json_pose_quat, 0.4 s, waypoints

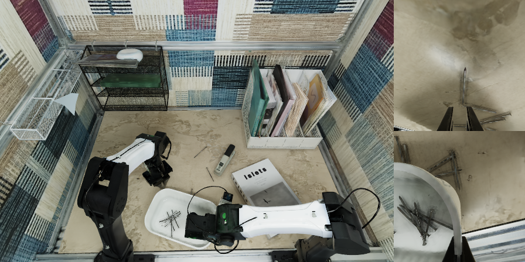R 90 -4 99, 28 4 -96, -34 -93 -13, 5. L 276 193 47, -18 -10 -98, 60 -80 -3, 16. Camera -112 62 886, 62 -2 -78, -2 -100 0
{"right": {"position": [0.090, -0.004, 0.099], "rotation": [0.044, -0.974, 0.180, -0.134], "gripper": 0.005}, "left": {"position": [0.276, 0.193, 0.047], "rotation": [0.018, 0.943, 0.316, -0.099], "gripper": 0.016}}

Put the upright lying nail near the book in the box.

{"right": {"rotation": [0.045, -0.973, 0.181, -0.135], "gripper": 0.000}, "left": {"position": [0.280, 0.190, 0.045], "rotation": [0.030, 0.942, 0.318, -0.097], "gripper": 0.018}}
